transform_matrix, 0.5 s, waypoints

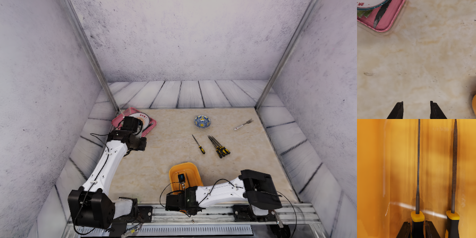R 75 38 34, 39 9 -92, 24 -97 1, 14. L 292 273 187, 40 -5 -91, -11 -99 0, 28. Camera -133 60 888, 66 1 -75, -1 -100 -1
right matrix: 0.888 0.243 0.390 0.075 0.228 -0.970 0.086 0.038 0.399 0.012 -0.917 0.034; gripper: 0.014
left matrix: 0.909 -0.115 0.401 0.292 -0.106 -0.993 -0.045 0.273 0.404 -0.001 -0.915 0.187; gripper: 0.028

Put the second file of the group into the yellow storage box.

right matrix: 0.888 0.244 0.390 0.076 0.227 -0.970 0.089 0.039 0.400 0.009 -0.917 0.036; gripper: 0.028
left matrix: 0.909 -0.115 0.402 0.292 -0.106 -0.993 -0.045 0.273 0.404 -0.001 -0.915 0.188
